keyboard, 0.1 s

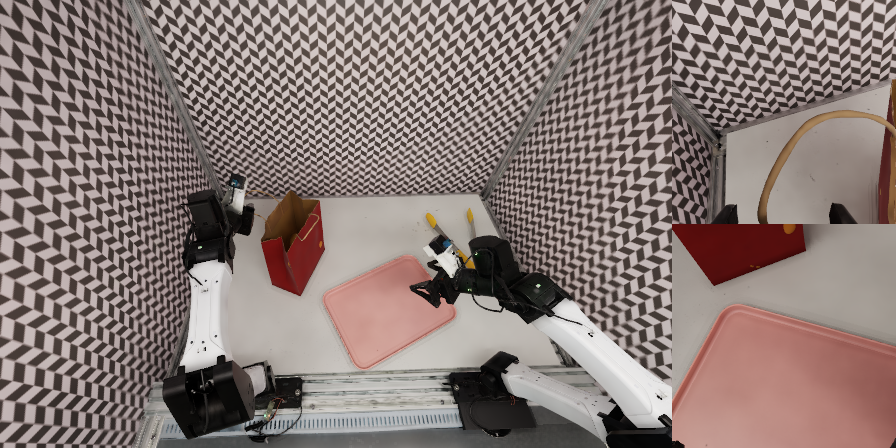R 225 636 335, -64 64 43, 65 14 75, 92. L -252 550 504, 2 40 92, 96 26 -13, 39. Camera 881, 0 78 62, 100 0 0

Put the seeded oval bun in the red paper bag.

L> a2 r15 s17 i1 z26
